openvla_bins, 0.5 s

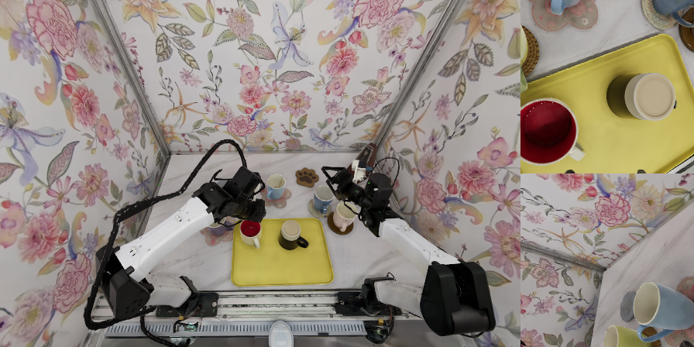R 245 10 795, -60 -49 63, 40 50 77, 88. L -5 130 724, 42 30 86, 89 5 -45, 32. Camera 860, 0 -66 -75

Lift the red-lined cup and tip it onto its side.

140 102 128 117 112 164 255 127 155 147 126 112 152 88
